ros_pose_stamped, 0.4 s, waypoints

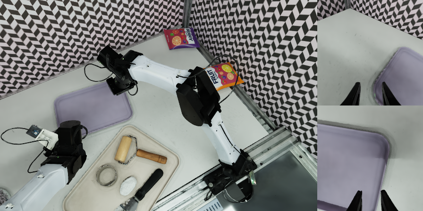R 484 -89 81, 35 13 -93, 8 -99 -10, 27. L 402 208 94, 77 40 -49, 52 -84 14, 32. Camera -3 -5 804, 42 -23 -88, -48 -87 -1
right_pose: {position: {x: 0.4840, y: -0.0887, z: 0.0809}, orientation: {x: -0.981, y: -0.032, z: -0.179, w: 0.059}}
right_gripper: {position: 0.0275}
left_pose: {position: {x: 0.4022, y: 0.2080, z: 0.0938}, orientation: {x: -0.820, y: -0.272, z: -0.497, w: 0.078}}
left_gripper: {position: 0.0323}

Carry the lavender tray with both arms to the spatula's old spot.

right_pose: {position: {x: 0.5390, y: -0.1011, z: 0.0895}, orientation: {x: -0.966, y: -0.070, z: -0.229, w: 0.099}}
right_gripper: {position: 0.0288}
left_pose: {position: {x: 0.3996, y: 0.2073, z: 0.0832}, orientation: {x: -0.810, y: -0.359, z: -0.449, w: 0.119}}
left_gripper: {position: 0.0317}
